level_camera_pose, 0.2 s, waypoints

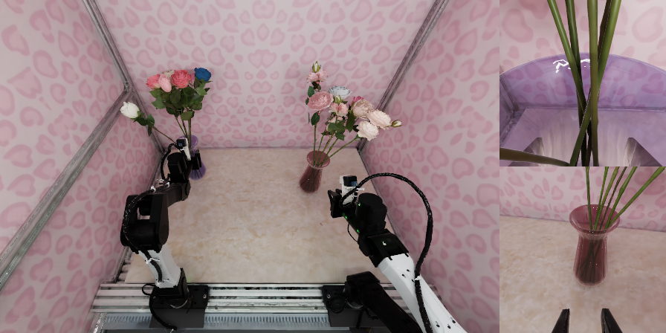R 297 645 409, -16 37 91, 99 0 17, 25. L -283 680 655, -4 20 98, 100 0 4, 71. Camera 885, -1 77 64, 100 2 0
R574661352484537591599500517025 L429670414496520598600500504071

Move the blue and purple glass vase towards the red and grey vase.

R574661352484537592599500517026 L438668412496516599600500504040
